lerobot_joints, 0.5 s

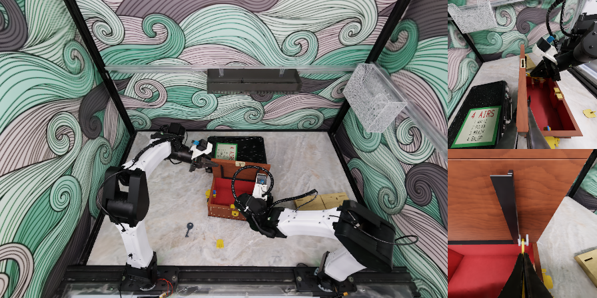R joints 59 91 40 6 59 41, 298 -91 126, 93 -13 -36, -14 -99 0, 3. L joints -11 109 87 -54 70 83, 353 78 219, -8 -94 -32, -98 14 -15, 12. Camera -139 40 871, 65 1 -76, 0 -100 0
{"right_j1.pos": 58.6, "right_j2.pos": 90.7, "right_j3.pos": 39.6, "right_j4.pos": 5.8, "right_j5.pos": 58.6, "right_j6.pos": 40.5, "right_grip.pos": 3, "left_j1.pos": -10.6, "left_j2.pos": 108.8, "left_j3.pos": 87.3, "left_j4.pos": -53.6, "left_j5.pos": 70.4, "left_j6.pos": 83.2, "left_grip.pos": 13}

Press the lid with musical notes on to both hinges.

{"right_j1.pos": 57.2, "right_j2.pos": 90.5, "right_j3.pos": 42.5, "right_j4.pos": -1.5, "right_j5.pos": 55.3, "right_j6.pos": 43.5, "right_grip.pos": 0, "left_j1.pos": -10.6, "left_j2.pos": 108.8, "left_j3.pos": 87.3, "left_j4.pos": -53.5, "left_j5.pos": 70.4, "left_j6.pos": 83.2, "left_grip.pos": 0}
